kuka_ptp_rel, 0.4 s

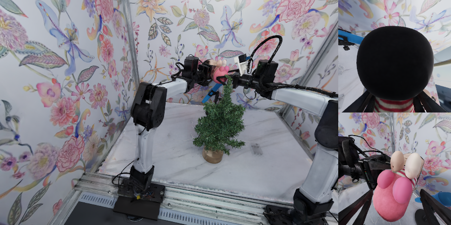R joints 21 106 94 9 -40 -1, 470 -13 377, 49 87 -3, 87 -49 -3, 94. L joints -22 106 93 11 24 -91, 507 32 378, 71 -70 -3, 2 -1 100, 63. Camera -261 136 653, 79 14 -59, 18 -98 0

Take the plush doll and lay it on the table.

R: PTP_REL {A1 0.88, A2 2.10, A3 2.56, A4 -0.42, A5 0.70, A6 -0.19}
L: GRIP(23.1)
